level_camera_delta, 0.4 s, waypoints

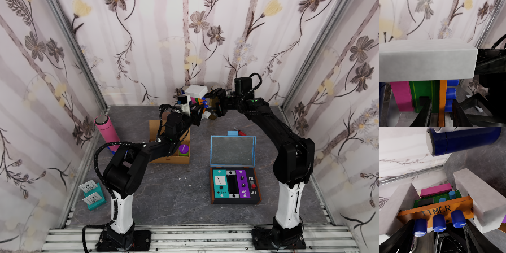R 87 604 624, -83 40 39, 27 90 -34, 66. L 55 617 615, 60 -11 79, 73 -34 -60, 28. Camera 882, 1 78 62, 100 -1 0

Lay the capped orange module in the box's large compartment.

R500500500500500500489 L500502501499499500499
